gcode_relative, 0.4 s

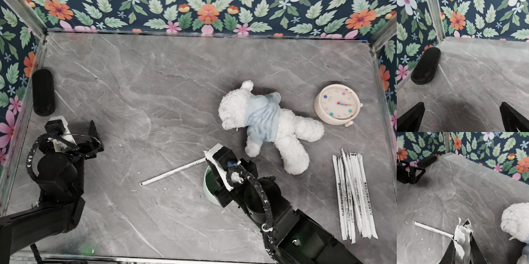R 277 -25 184, 68 61 -42, 67 -74 1, 15. L 374 353 90, 92 26 -29, 25 -97 -6, 96. Camera 156 0 762, 31 2 -95, 4 -100 -1

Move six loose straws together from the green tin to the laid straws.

T1 G91 G1 X0.5 Y0.6 Z0.2 A0.2 B-0.2 C0.0 S10.0
